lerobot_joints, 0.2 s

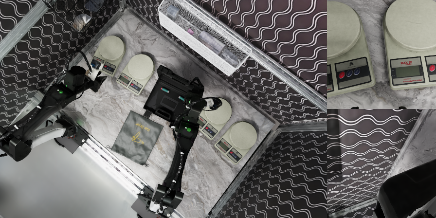R joints 20 118 105 -16 -6 86, 566 -74 231, 77 41 -48, -42 -24 -88, 82. L joints 4 67 45 -23 3 3, 336 321 152, 70 1 -71, 1 -100 0, 35. Camera 309 -103 1096, 10 8 -99, 64 -77 0
{"right_j1.pos": 20.1, "right_j2.pos": 118.4, "right_j3.pos": 105.0, "right_j4.pos": -15.5, "right_j5.pos": -6.3, "right_j6.pos": 85.7, "right_grip.pos": 88, "left_j1.pos": 3.8, "left_j2.pos": 67.3, "left_j3.pos": 44.6, "left_j4.pos": -22.6, "left_j5.pos": 3.3, "left_j6.pos": 2.7, "left_grip.pos": 37}

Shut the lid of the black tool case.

{"right_j1.pos": 19.4, "right_j2.pos": 120.4, "right_j3.pos": 106.5, "right_j4.pos": -17.2, "right_j5.pos": -6.2, "right_j6.pos": 86.6, "right_grip.pos": 88, "left_j1.pos": 3.8, "left_j2.pos": 67.3, "left_j3.pos": 44.6, "left_j4.pos": -22.6, "left_j5.pos": 3.3, "left_j6.pos": 2.7, "left_grip.pos": 38}
